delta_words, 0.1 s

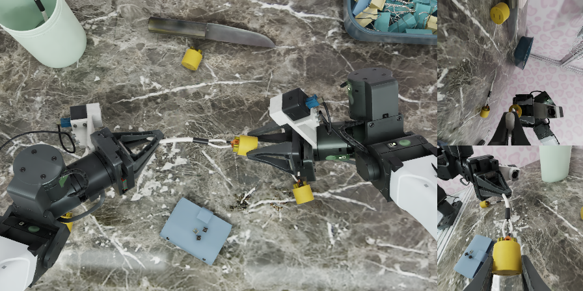R 72 648 104, -95 31 -1, 11 38 92, 31. L -84 652 116, 77 31 55, 10 -92 38, 5. Camera 768, 2 99 16, 100 -2 0

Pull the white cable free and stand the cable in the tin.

R right 18 down 2 near 6 tipaway 0 close 31 L left 9 away 1 ccw 1 close 5
